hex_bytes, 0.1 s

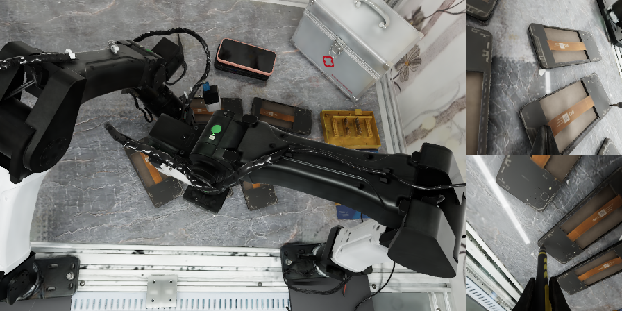R 48 612 150, 4 100 -1, 40 -1 92, 14. L 19 685 293, 66 65 -39, -5 -48 -88, 0. Camera 707, 14 93 35, 99 -15 0

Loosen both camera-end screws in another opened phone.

8008008007F97FF561FFF800800800800800800FFF
